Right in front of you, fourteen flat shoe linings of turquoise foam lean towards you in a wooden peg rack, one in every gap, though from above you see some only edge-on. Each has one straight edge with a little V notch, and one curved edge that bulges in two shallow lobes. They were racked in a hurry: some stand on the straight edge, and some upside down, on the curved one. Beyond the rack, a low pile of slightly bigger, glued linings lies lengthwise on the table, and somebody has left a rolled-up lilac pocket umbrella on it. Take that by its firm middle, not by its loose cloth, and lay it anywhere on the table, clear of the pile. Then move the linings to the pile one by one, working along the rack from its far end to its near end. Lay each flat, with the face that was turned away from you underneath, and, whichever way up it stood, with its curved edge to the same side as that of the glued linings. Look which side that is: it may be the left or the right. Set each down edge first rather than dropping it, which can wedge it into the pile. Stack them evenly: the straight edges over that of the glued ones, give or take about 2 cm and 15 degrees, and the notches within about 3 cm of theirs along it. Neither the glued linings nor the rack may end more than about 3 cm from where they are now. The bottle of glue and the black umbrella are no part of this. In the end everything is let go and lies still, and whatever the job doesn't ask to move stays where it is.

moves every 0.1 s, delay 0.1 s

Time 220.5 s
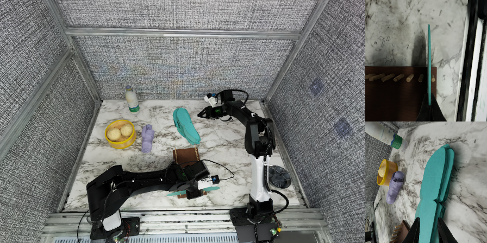C553 R533696410421557521559561553024 L525711313543590507512501401001

R562481446552469477500 L495476500
R558486451548472477500 L497459502
R552490456544474478500 L497446502
R533494471530481484500 L494443506
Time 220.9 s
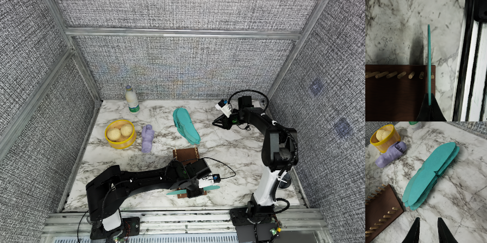C553 R552690394425560529548519586024 L526703313542591506513501401001

R517497484518487489500 L491446509
R507500493509493493500 L488467506
R504502494504497495500 L487484501498501502500
R504502495501499496500 L488496496498502502500
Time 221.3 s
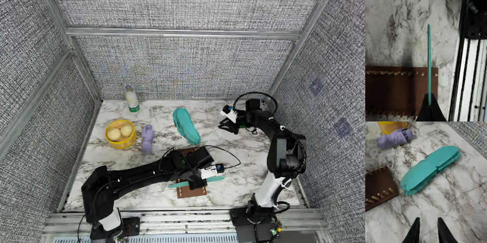C553 R555689391426560530539501592024 L526690316543590508514502401002

R504501495500500497500 L491497496
R504499496 L495495498
R503498497 L496494499
R502498498 L496495499
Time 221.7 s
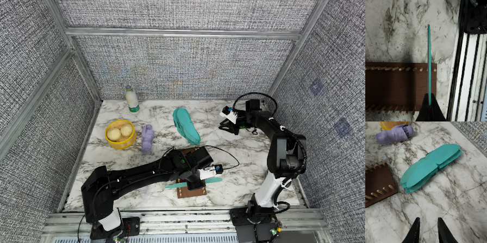C553 R556690390427562530538500593024 L525690316541591506513501401002

R502499499 L497496500
L498500499
L498504499
L498504499
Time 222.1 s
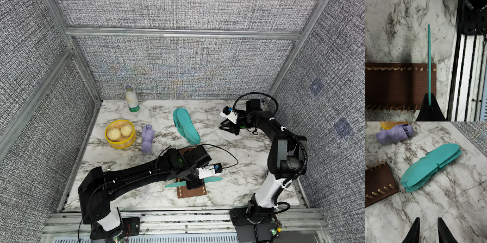C553 R556690390428562530538500592024 L524689316543590506512501401002

L500503500
hold
hold
L499500518497493499500
L496500535494486498500
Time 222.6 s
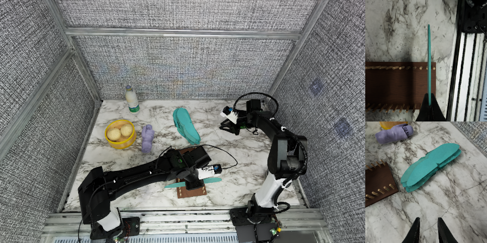C553 R556690390428562530538500592024 L523689316542590505513500401002

L494500558490476497499
L496500571486469496500
L496501576483465494499
L495502576481463491500
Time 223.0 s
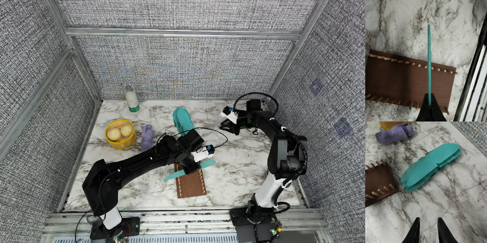C553 R556690390428562530538500592024 L520689339544589510541490409002

L495501574480462488500
L496501574480461486500
L497500575481460483499
L498499577482459481500
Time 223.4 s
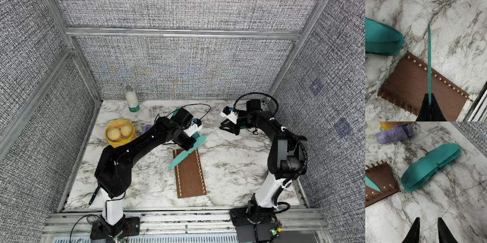C553 R556690390428562530539500592024 L515689364550585515570470436002

L498498579485457478499
L499496582487456475500
L499494583490455473499
L500492586493453471499
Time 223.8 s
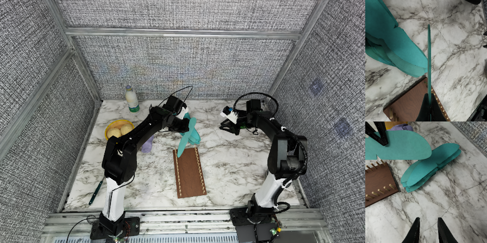C553 R556690390428562530539500592024 L511689389557577528582448475002

L500490585497454470500
L499488583501454471499
L500504567503463477499
L500519552504471483499
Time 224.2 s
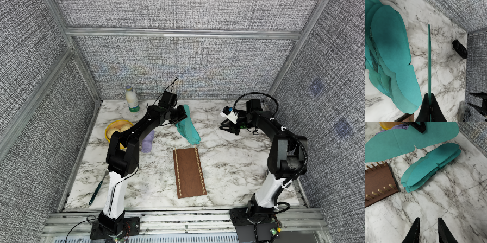C553 R556690390428562530539500592024 L510688410558564551569428510002

L501533534503482489499
L499545522502488494499
L500544515501492497499
L500537512502494498499
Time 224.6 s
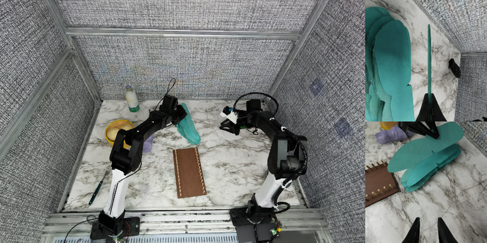C553 R556690390428562530539500592024 L510698415557559558562423518002

L500526512503496498499
L500521511503496498500
L500518510503496499499
L499518508502497500499
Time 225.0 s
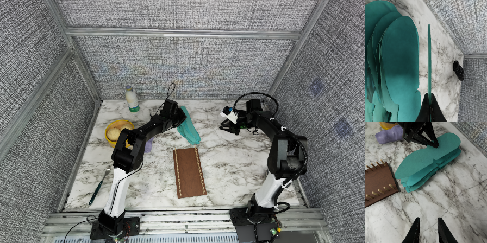C553 R556690390428562530539500592024 L510702416557557559560422517002

L499517507501497500500
L498516507500497500500
L498515506500497501500
L498516506500497501499
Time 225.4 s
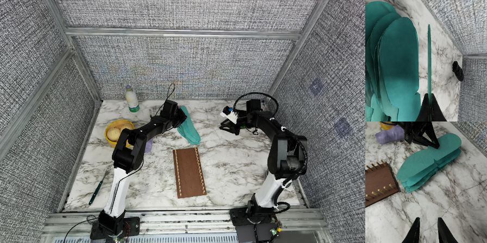C553 R556690390428562530539500592024 L511703416557556560560421516002

L498516505500497501499
L498516505500497501499
L498514504499497501499
L498509503
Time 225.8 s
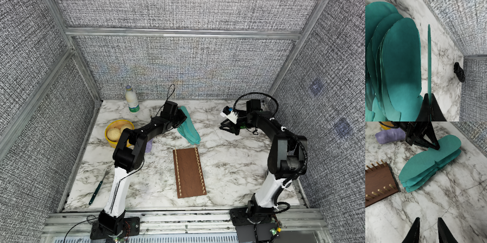C553 R556690390428562530539500592024 L510706417556556561560422517002

L499502502
L500497502
L501496501
L501497500
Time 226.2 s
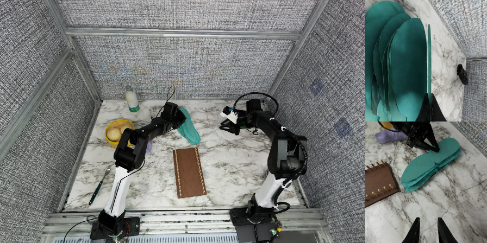C553 R556690390428562530539500592024 L510707418555557561560422518002

L501497500
L501498500
L501497500
L501497500
L501498500
L501498500
L501493500501500499525
L501488500502500499525
L494481498502499499517
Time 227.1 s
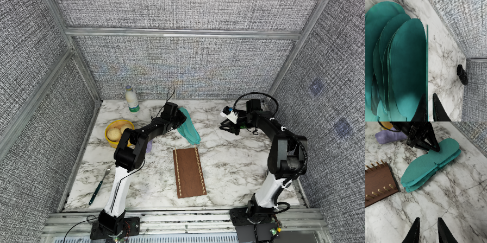C553 R556690390428562530539500592024 L510707418555557561560422519025

L487475496503498499500
L472467491502496499500
L459459489503494499500
L454458480511505506500
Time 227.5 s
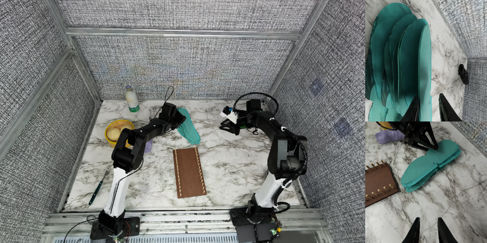C553 R556689390428562530539500592024 L504705415553558562560423521025

L454464470518517514500
L456473457525531524500
L459478451530540529500
L460477447533546532500
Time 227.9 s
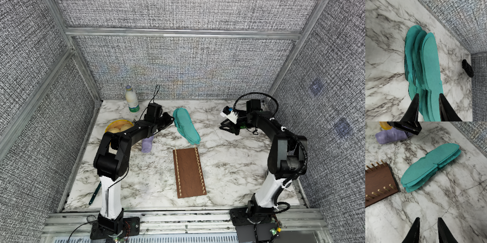C553 R556689390428562530539500592024 L486699404553559562574433500025

L460476446535548533500
L461477444534549534500
L462482442533550534500
L467488444529546531500
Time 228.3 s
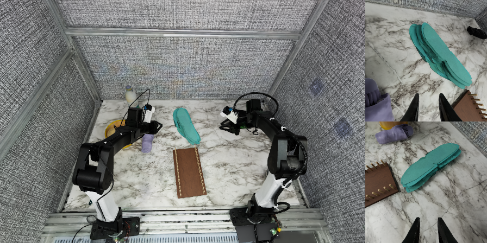C553 R556689390428562530539500592024 L470693391558559557581467452025

L472493446525543528500
L487498459516532519500
L499499471509522511500
L506500480504514504500
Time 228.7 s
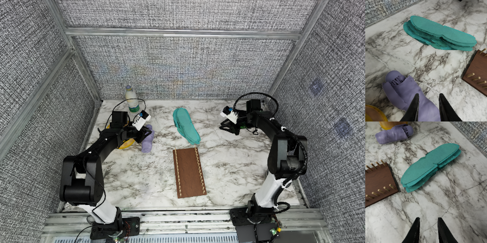C553 R556689390428562530539500592024 L461691382559562551567497426025

L506499484501509501500
L507497486500507499500
L506496488500506498500
L505496490500504498500
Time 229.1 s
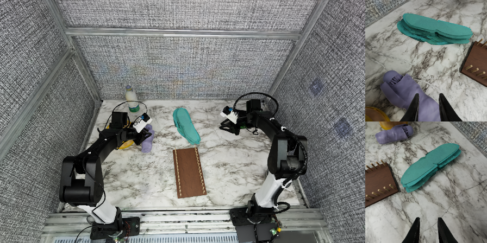C553 R556689390428562530539500592024 L462692379561563548562499422025

L504496494
L502498497
hold
hold
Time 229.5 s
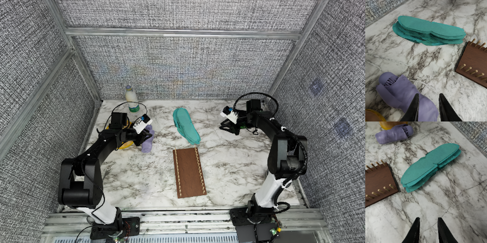C553 R556689390428562530539500592024 L463691377563562547561499420025

hold
hold
hold
hold
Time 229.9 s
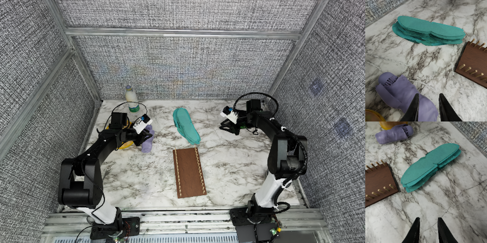C553 R556689390428562530539500592024 L463691377563562547560499420025

hold
hold
hold
hold
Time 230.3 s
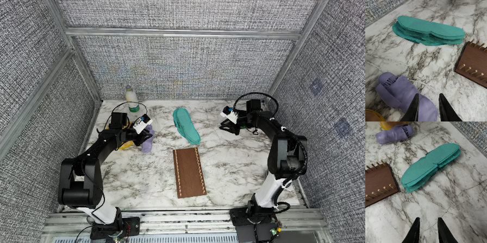C553 R556689390428562530539500592024 L463691377563562547560499420025

hold
hold
hold
hold
